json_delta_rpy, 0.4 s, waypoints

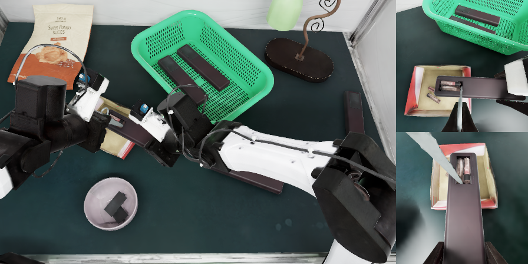R 310 77 78, 35 59 -73, 86 -50 0, 47. L 322 176 159, 62 -36 -69, -48 -88 4, 4. Camera -7 6 728, 47 -5 -88, -1 -100 5

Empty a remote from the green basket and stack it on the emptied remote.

{"right": {"position": {"x": -0.1, "y": 0.6, "z": 0.4}, "rotation": {"roll": 0.2, "pitch": 0.0, "yaw": 0.1}, "grip": 0.00}, "left": {"position": {"x": -2.6, "y": 0.4, "z": -2.2}, "rotation": {"roll": -0.6, "pitch": 0.8, "yaw": -0.7}, "grip": 0.00}}
